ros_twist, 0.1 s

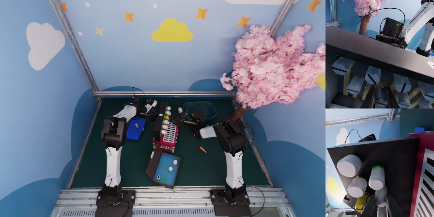R 414 6 164, 22 98 2, -11 5 -99, 18. L 424 64 170, -13 -99 -9, -94 10 32, 16. Camera -131 65 903, 65 -1 -76, -1 -100 1

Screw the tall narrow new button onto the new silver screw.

right_twist: {linear: {x: 0.000, y: 0.000, z: 0.000}, angular: {x: 0.00, y: 0.00, z: 0.00}}
right_gripper: {position: 0.000}
left_twist: {linear: {x: 0.000, y: 0.000, z: 0.000}, angular: {x: 0.20, y: 1.32, z: 0.16}}
left_gripper: {position: 0.008}
